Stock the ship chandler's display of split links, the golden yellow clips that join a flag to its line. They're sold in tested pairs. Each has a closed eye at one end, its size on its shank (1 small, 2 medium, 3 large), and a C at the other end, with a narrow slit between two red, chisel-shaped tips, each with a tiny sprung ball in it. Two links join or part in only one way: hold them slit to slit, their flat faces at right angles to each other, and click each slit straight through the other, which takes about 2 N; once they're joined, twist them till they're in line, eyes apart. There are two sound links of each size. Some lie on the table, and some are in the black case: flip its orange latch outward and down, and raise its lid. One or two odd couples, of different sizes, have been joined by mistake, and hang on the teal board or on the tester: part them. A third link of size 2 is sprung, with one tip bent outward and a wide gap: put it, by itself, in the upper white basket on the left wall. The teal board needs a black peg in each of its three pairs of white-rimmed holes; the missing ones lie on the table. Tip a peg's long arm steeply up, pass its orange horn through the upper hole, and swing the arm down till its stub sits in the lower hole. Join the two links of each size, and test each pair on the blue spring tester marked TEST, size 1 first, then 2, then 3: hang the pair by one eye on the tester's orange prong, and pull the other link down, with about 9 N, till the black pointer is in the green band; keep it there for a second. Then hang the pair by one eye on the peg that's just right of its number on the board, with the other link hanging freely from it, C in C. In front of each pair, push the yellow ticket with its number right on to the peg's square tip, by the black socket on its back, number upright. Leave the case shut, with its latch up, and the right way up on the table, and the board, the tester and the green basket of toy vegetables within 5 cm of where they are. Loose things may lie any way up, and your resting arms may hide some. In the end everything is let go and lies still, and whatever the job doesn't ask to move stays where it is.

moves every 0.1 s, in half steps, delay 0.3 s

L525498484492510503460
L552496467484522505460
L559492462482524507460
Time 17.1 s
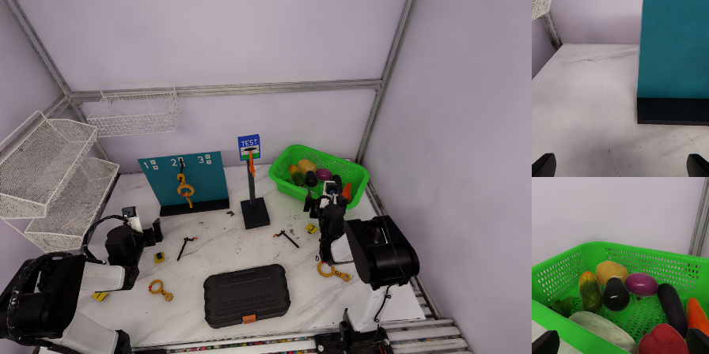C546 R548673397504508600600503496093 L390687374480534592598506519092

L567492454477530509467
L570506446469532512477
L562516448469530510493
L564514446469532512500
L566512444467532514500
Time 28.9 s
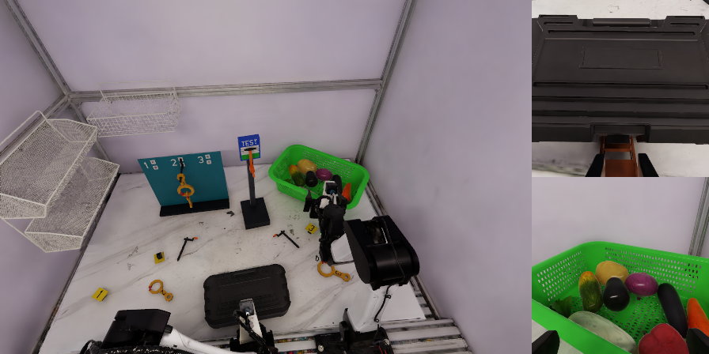C546 R548673397504509600600503496093 L487693296488565575599500516020

L507518512
L505520514
L507520512498500494500
L507520512498500494500
L509520513498502494500
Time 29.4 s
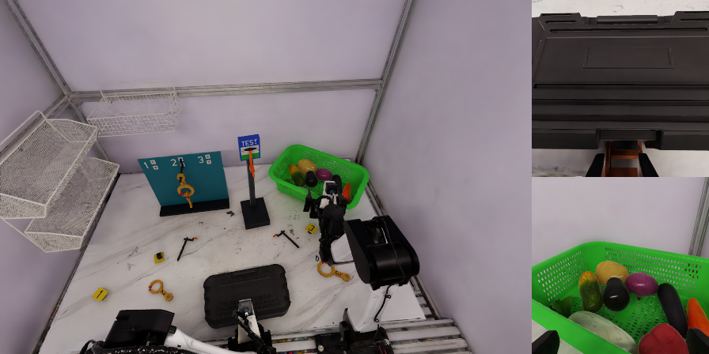C546 R548673397504509600600503496093 L485695297486564576599502516020

L511516511498500494500
L511510509498500494500
L512506507498500494500
L510504505
L508504505
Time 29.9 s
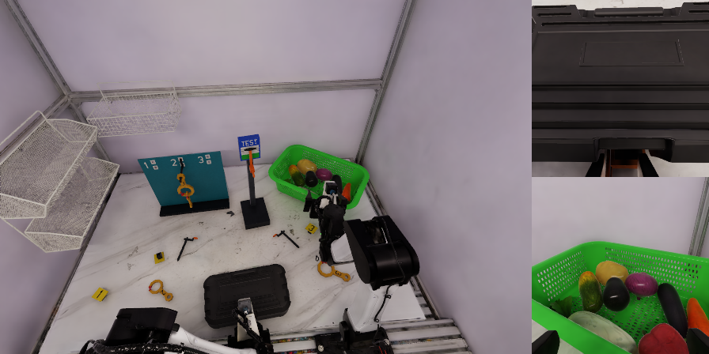C546 R548673397504509600600503496093 L484698299486564576599502516020

L508502505
L508502505
L506500502
hold
hold
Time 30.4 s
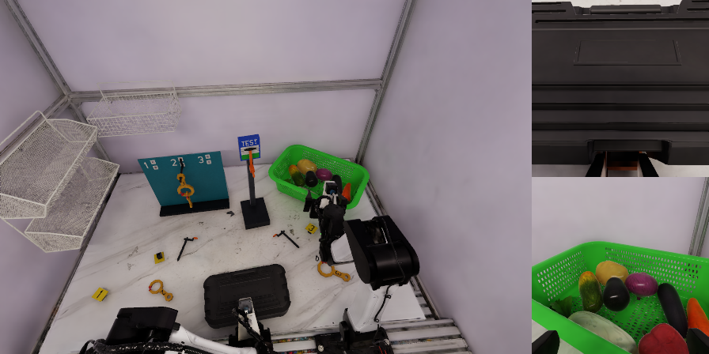C546 R548673397504509600600503496093 L485699299487564576599501516020

hold
hold
L500498500500500500516
L500498500500500500516
L500498500500500500509
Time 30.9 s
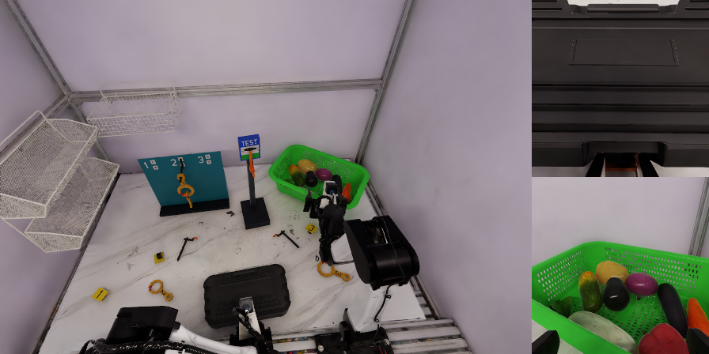C546 R548673397504509600600503496093 L486699299488565575599500516020

L500498500500500500505
L500498500500500500505
L500498500500500500505
L500500500500500500505
L500498500500500500505
L498480502494500500500
L498460504488500497500
L497444508474500496505
L497432512462500494505
L495426518456500493505
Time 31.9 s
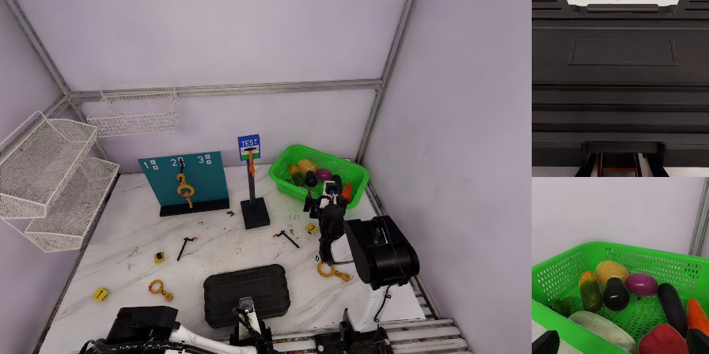C546 R548673397504509600600503496093 L486699300488565575599500516031

L495428520454502493505
L495432520454502493505
L495438518452504495500
L495440520450506495500
L495444520450506493500
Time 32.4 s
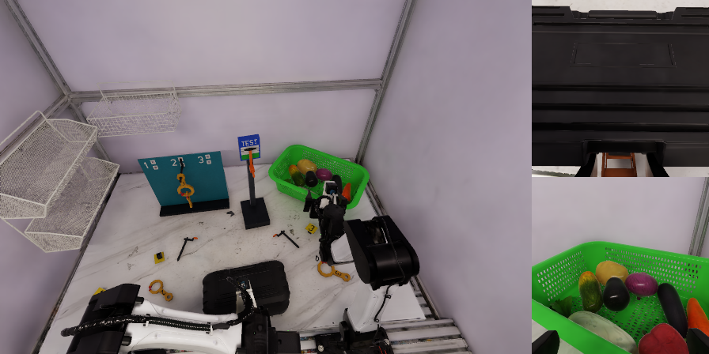C546 R548673397504509600600503496093 L485689303491581558598499518032

L493446522449508491500
L495450522449508491500
L494452524450508491500
L494454526452508491500
L494462528460508493500
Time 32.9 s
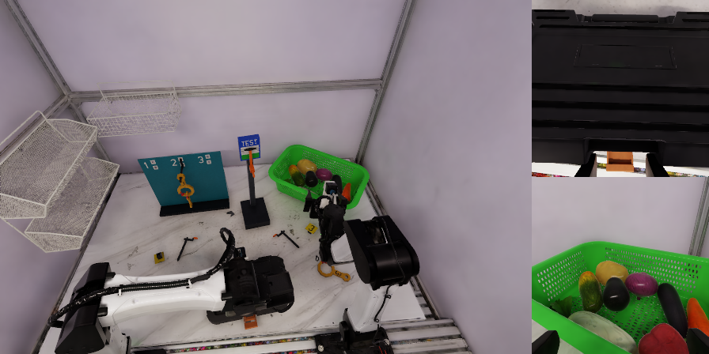C546 R548673397504509600600503496093 L484678309494595532598500519032

L494468528466510496500
L494472530474510498500
L494474536482510499500
L493476544490508499500
L493480550498508500500
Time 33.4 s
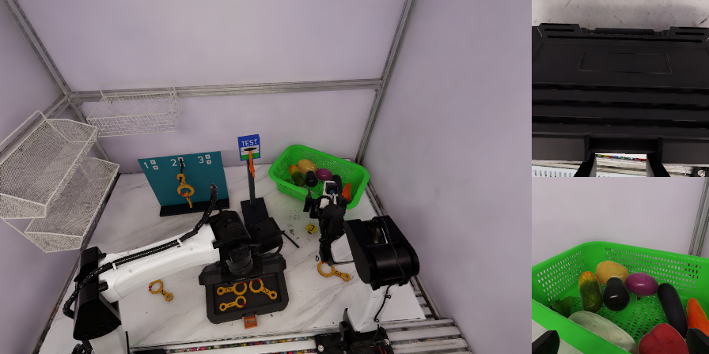C546 R548673397504509600600503496093 L483670318499599512598499519033

L492484554504506500500
L494488560510506501500
L494490566512504501500
L491494574516504503500
L496496556512502503500
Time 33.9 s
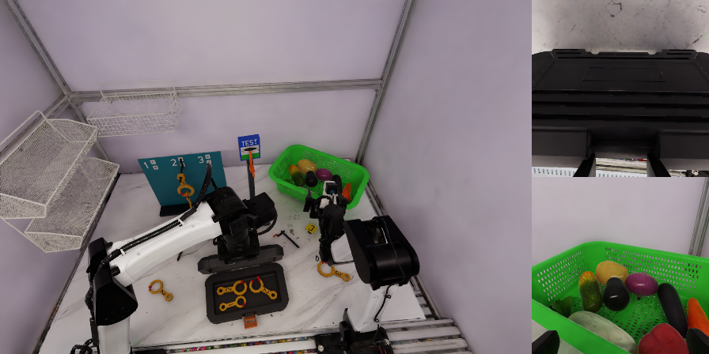C546 R548673397504509600600503496093 L480665328499600507598500517034

L497500552510502501500
L499504550506500500500
L499504552
L499506542
L502508532
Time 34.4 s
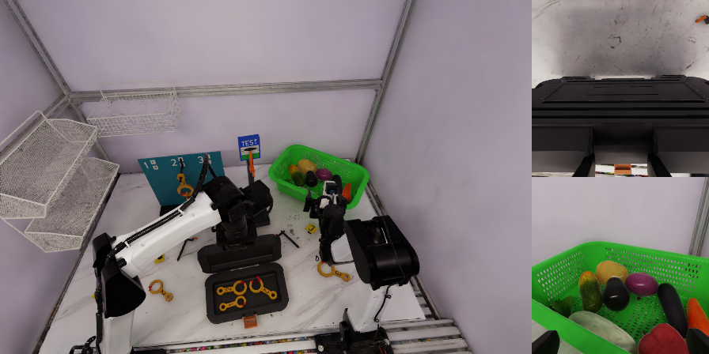C546 R548673397504509600600503496093 L478664338498599512599500515035

L504508526
L504510526
L504510528
L504510524
L504510524
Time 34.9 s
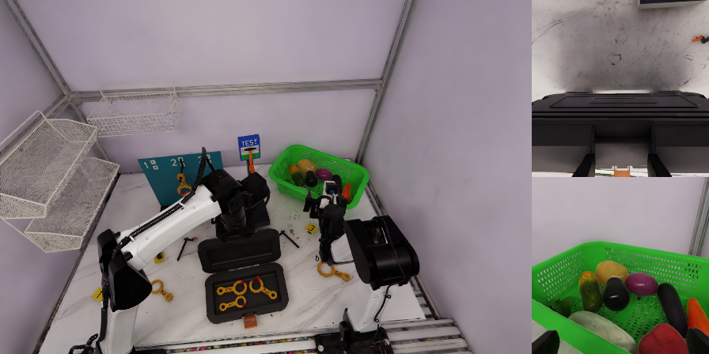C546 R548673397504509600600503496093 L477664344498599513599500516035

L505510522
L507510516
L507508511
L508508507
L508506505
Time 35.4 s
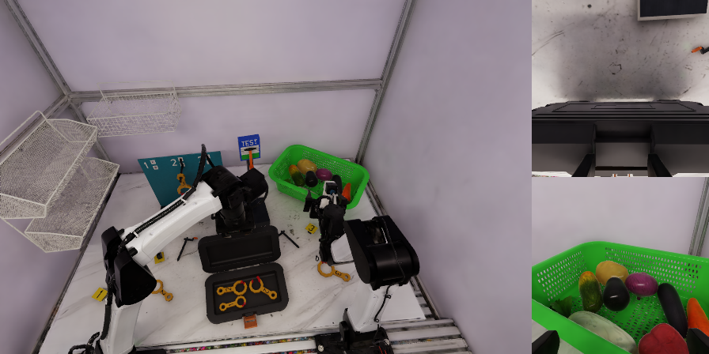C546 R548673397504509600600503496093 L476665348498599514599500516035

L508506505
L508506505
L508506505
L508506503
L510504499
L510504497
L510504497
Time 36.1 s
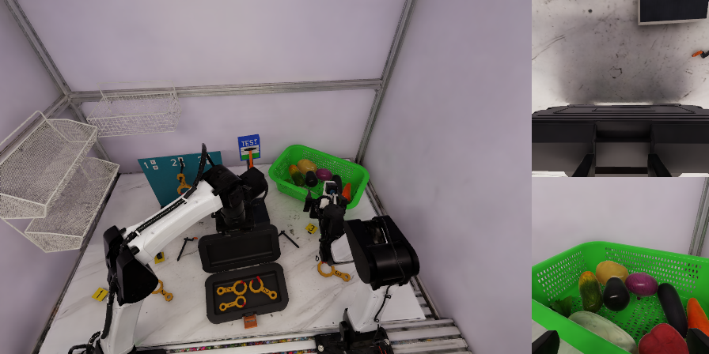C546 R548673397504509600600503496093 L476665349497599515599501516035

L510504495
L508504495
L508504497
L506504498
L506504498
L506504498
L504504498
L504504496
L502504496
L502504496
L502502496498500500486
L502502496498500500486
L500500498502500500492
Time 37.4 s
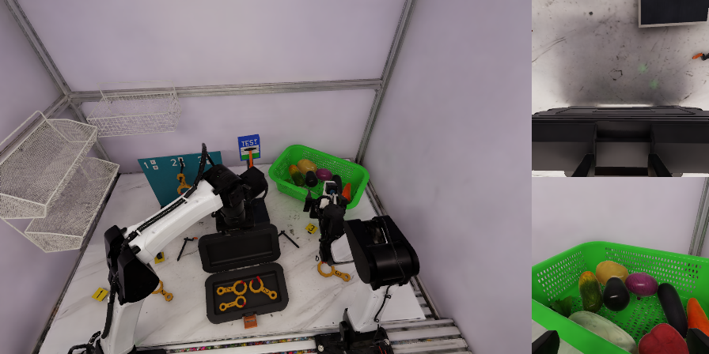C546 R548673397504509600600503496093 L476665350497599515599501516035

L494492504506500502500
L492492503506500504500
L490492501506500504500
L492468495508502503500
L495442492510504501500
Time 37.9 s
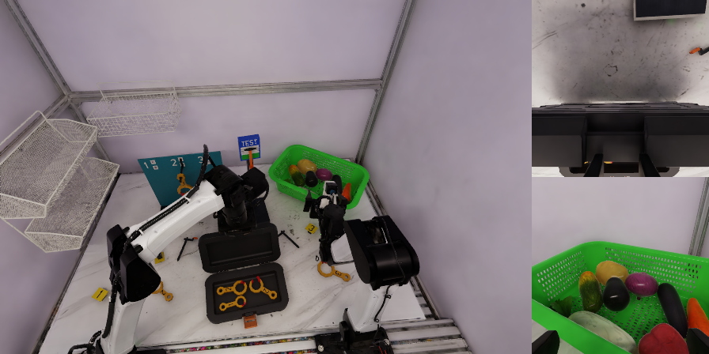C546 R548673397504509600600503496093 L478667349499599512599499516022

L498430466514508497500
L502426444520512495500
L494432431520512495500
L491422429527510490500
L492416437531508484500
L492420439531508484500
L496436440535504486500
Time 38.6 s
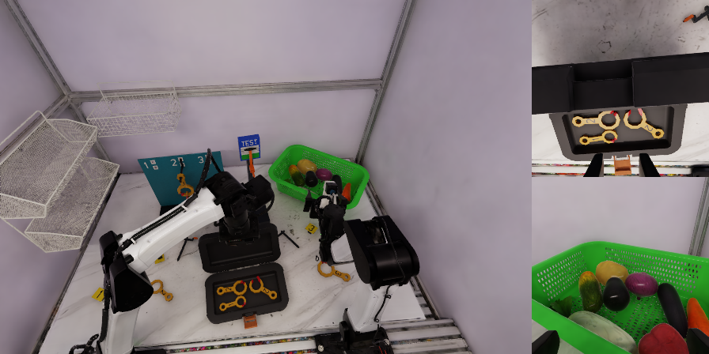C546 R548673397504509600600503496093 L481663338502599511600498507022

L500454440537500490500
L495464458533496492500
L496486474534490496500
L495506486536482498500
L493522486536480502500
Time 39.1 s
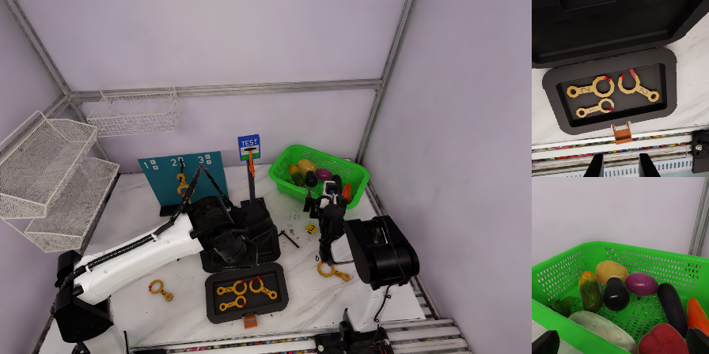C546 R548673397504509600600503496093 L482658319508598518600492498022

L501526482538478500500
L503522488538478498500
L504520494538478498500
L500504506534480496500
L501504510532482498500
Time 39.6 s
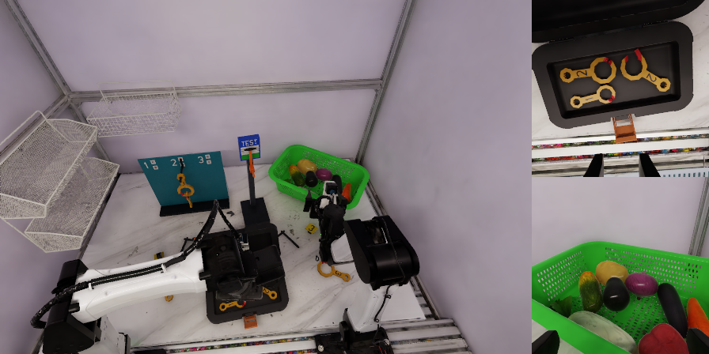C546 R548673397504509600600503496093 L484669308502597526600498501022

L499504514530484500500
L499506510528486502500
L497502512528488502500
L495496514526490502500
L495490518526492500500
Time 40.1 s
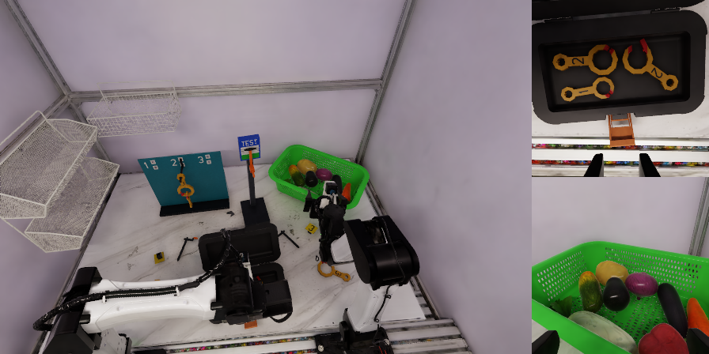C546 R548673397504509600600503496093 L485676302498594534600499509022

L493488518524494500500
L493490518524494502500
L495490518522496501500
L495490518522496501500
L493484520522498501500
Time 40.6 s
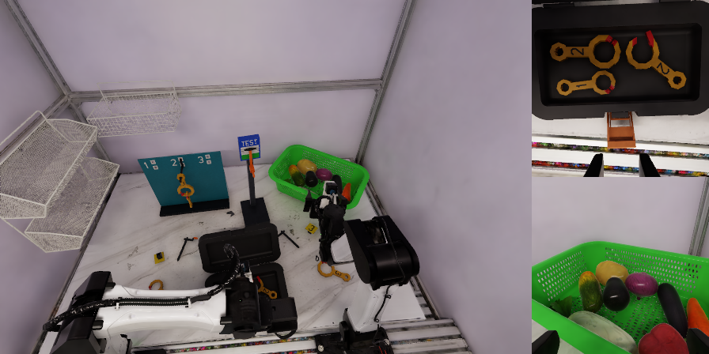C546 R548673397504509600600503496093 L486681300495593537599500513022

L492478524522498501500
L492474526520498501500
L492474526520500501500
L492472526520500501500
L492472526520500501500
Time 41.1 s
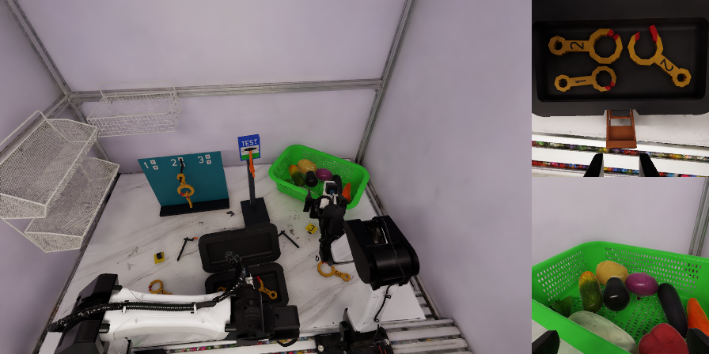C546 R548673397504509600600503496093 L486683298494592538599501515022

L492472524518500501500
L493476520514500501500
L495478514510500499500
L499482508506500496500
L502484504
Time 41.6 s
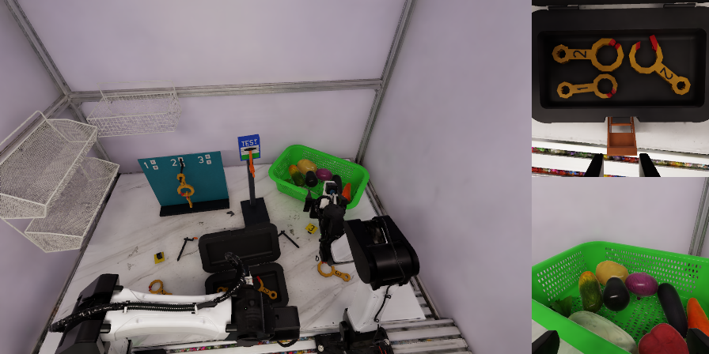C546 R548673397504509600600503496093 L486682300492590543599501516022

L504486502
L504490500
L502496498
hold
hold
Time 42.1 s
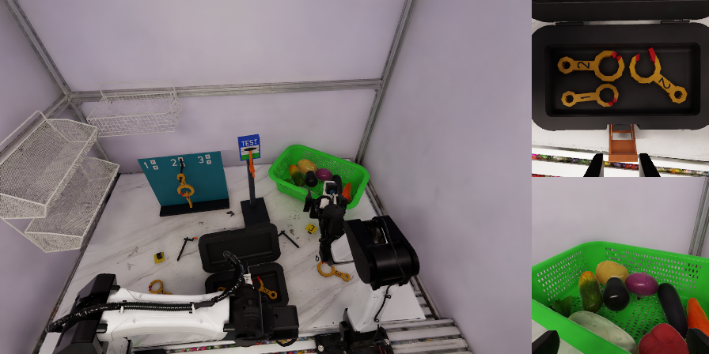C546 R548673397504509600600503496093 L485680302493588546599500516022

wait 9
L502506506495512508512
L501508514491524515512
L503512518485536521507
L507514520480542523500
L511516521478546523500
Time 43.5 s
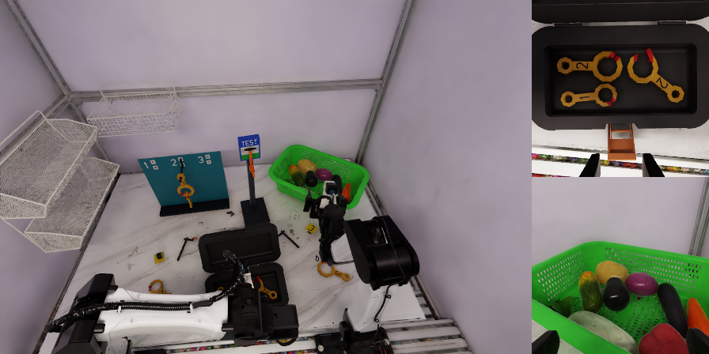C546 R548673397504509600600503496093 L485679302493589546599501513030

L515518517479550521500
L515524515479552521500
L517528517479554521500
L517528517479554519500
L519528517479554519500
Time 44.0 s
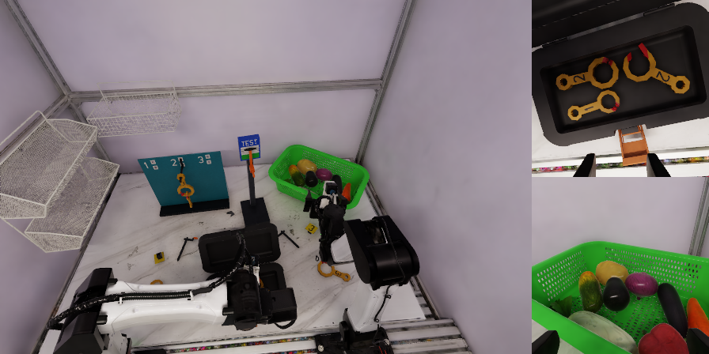C546 R548673397504509600600503496093 L484680305493592539599513489033

L519526517479554517500
L521526517479556515500
L521526519479556513500
L521526519479556511500
L523524520479556509500
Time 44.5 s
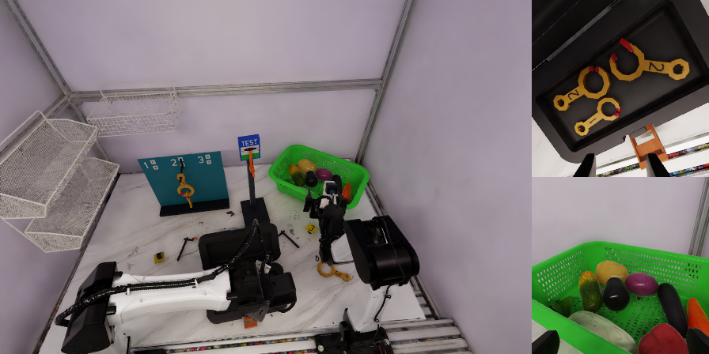C546 R548673397504509600600503496093 L485682308493595530588520458033

L523524520480556507500
L523526520480558505500
L523526520482558503500
L523526520482558501500
L523526520482558501500
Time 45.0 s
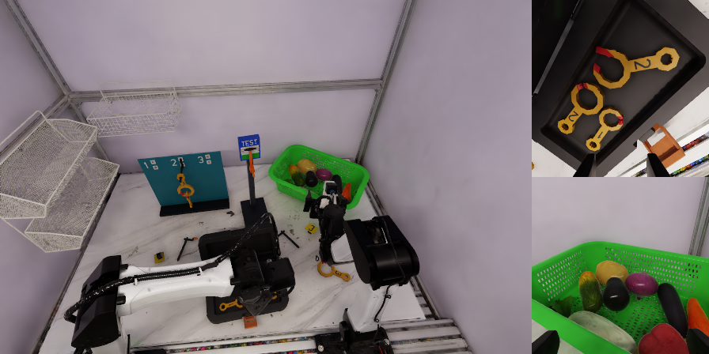C546 R548673397504509600600503496093 L485684311494597522569520430033

L525526520484558499500
L525526520484558497500
L527524520484558495500
L527524520484558493500
L527524522487558491500
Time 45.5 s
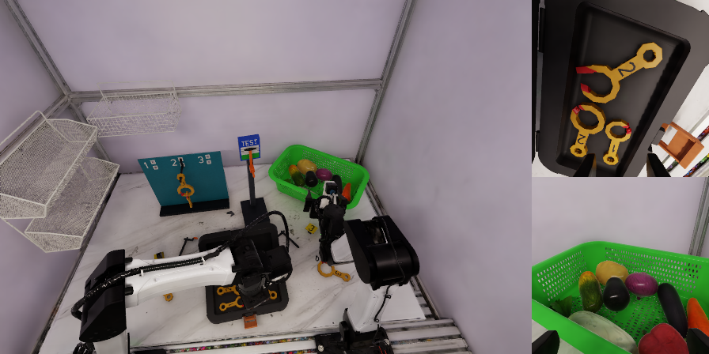C546 R548673397504509600600503496093 L485687314497599513542513410033

L527524522487558491500
L527524522487560489500
L527526522489560489500
L527524522489560487500
L527524522491558485500
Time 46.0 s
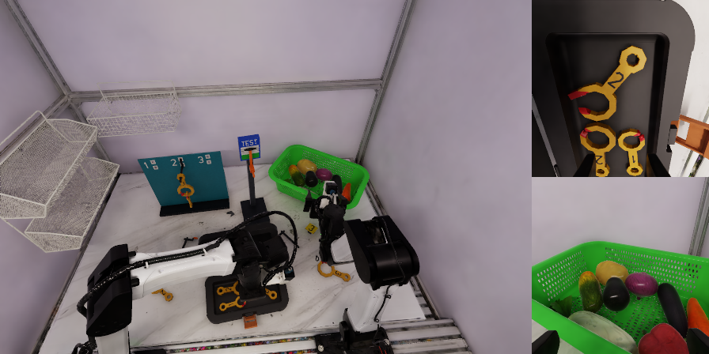C546 R548673397504509600600503496093 L486689317501600506511506401033

L525520518493544486500
L527520518493542486500
L525522516493544486500
L521522515493536488500
L521524517493540486500
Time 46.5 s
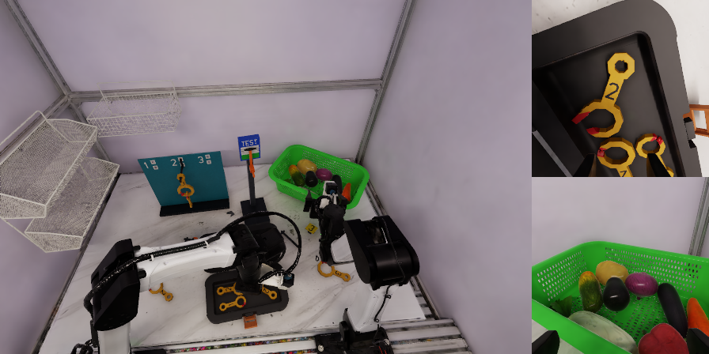C546 R548673397504509600600503496093 L487691321506600500480501402033

L523524518493544484500
L521522513493536486500
L517522509495524490500
L518518505495514492500
L516518505494508494500
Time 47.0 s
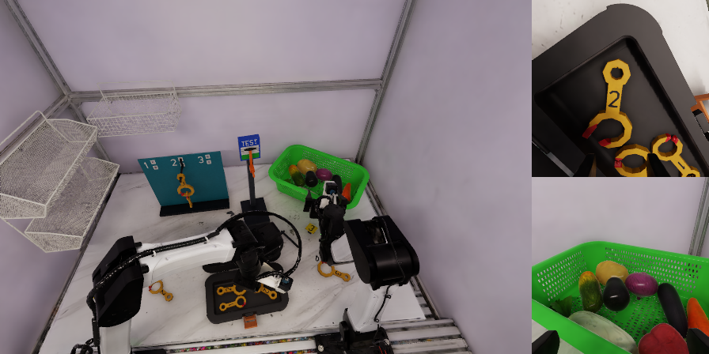C546 R548673397504509600600503496093 L489692323511599496458501409033

L514518505494504496500
L514518505494502496500
L512514507496502496500
L510506507
L508498505
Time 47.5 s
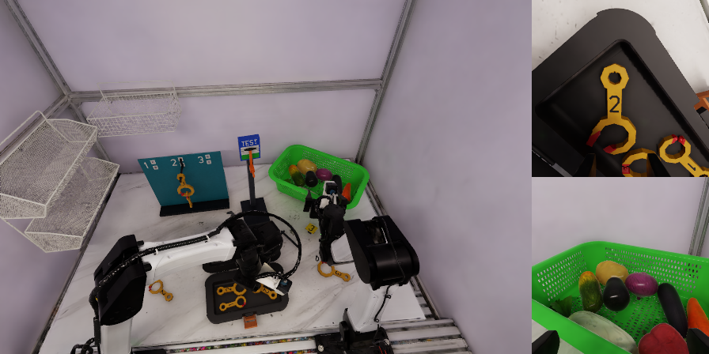C546 R548673397504509600600503496093 L489693323512599494451501413034

L506496502
L504498500
hold
hold
hold
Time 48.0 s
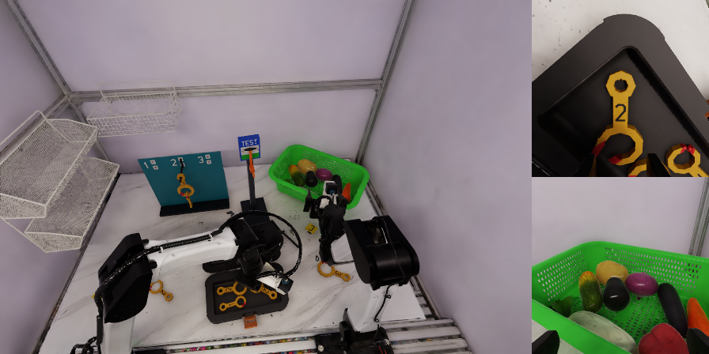C546 R548673397504509600600503496093 L491695324514599493450501413034

L513510491
L523518483500502500500
L527522482
L525526482
L521524485
L517522491
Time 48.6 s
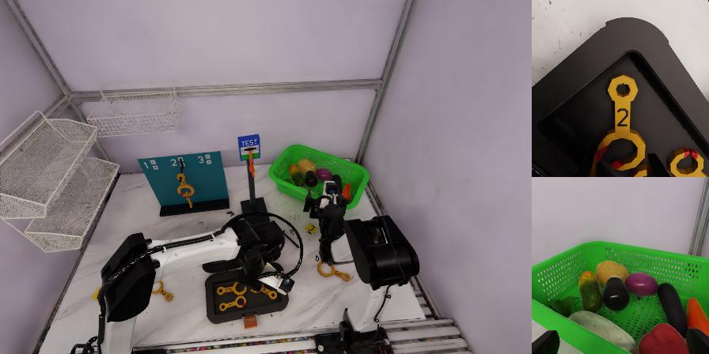C546 R548673397504509600600503496093 L492696324514599492450500413034

L511518493
L505520490
L501522490
L499526490
L495532488
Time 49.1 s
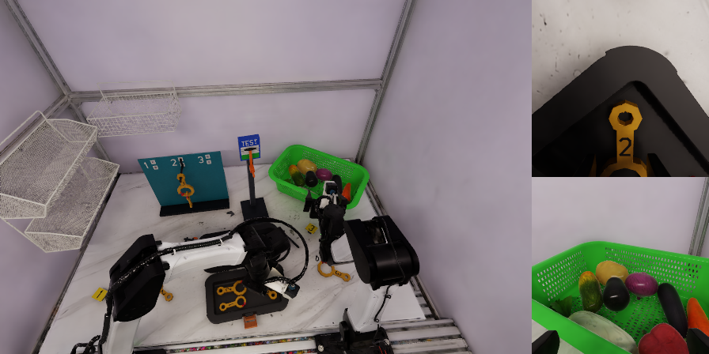C546 R548673397504509600600503496093 L496700323515599493449501414034

L493528488
L493522488
L493514488
L493512488
L491514485
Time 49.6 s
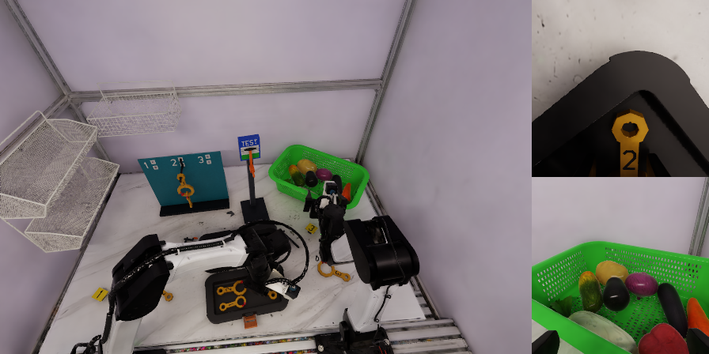C546 R548673397504509600600503496093 L497702323516598493450502414034

L491512485
L493510488
L496504496
L498502498
L496502498
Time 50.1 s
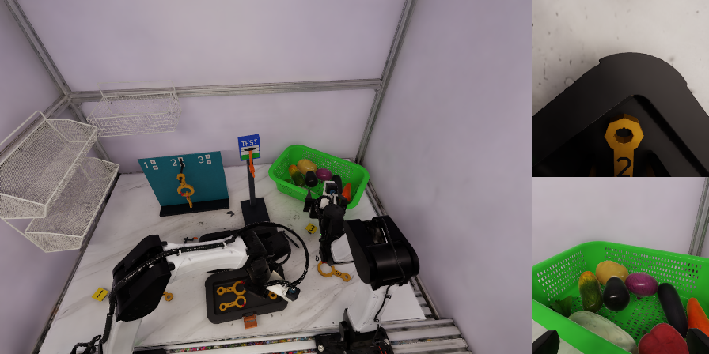C546 R548673397504509600600503496093 L496704322515599492450501414034

L496502498
L496502498
L496502498500502502466
L496502498500502502466
L496502498500502502486
L494502500500500502489
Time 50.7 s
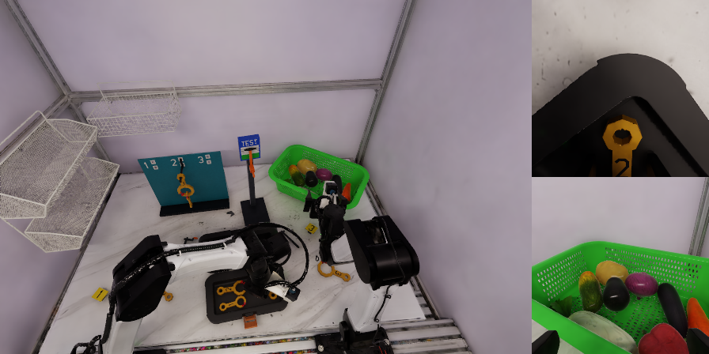C546 R548673397504509600600503496093 L496704322515599492450501413034

L494502500500500502489
L496502500500500502489
L494468504
L491432507500496500490
L473406512502486496490
L464384526507478488490
L444374534511464481490
L421382543513454479490
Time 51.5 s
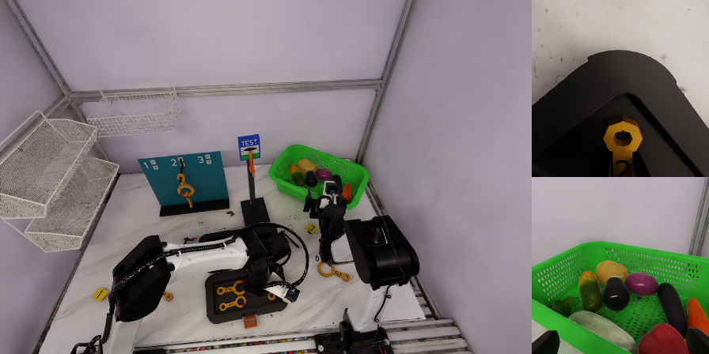C546 R548673397504509600600503496093 L495703321513599491450499413012

L407400544511446481490
L409408544513446481490
L413408544513446481490
L415406547515444479490
L413404546517444479490
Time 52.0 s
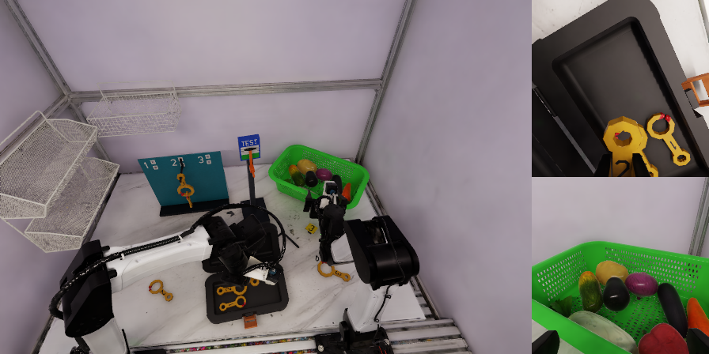C546 R548673397504509600600503496093 L481685324521598499470506405012

L409406544517444479490
L409408544517446481490
L407410542517446481490
L405410542519446481490
L403410540519446481490
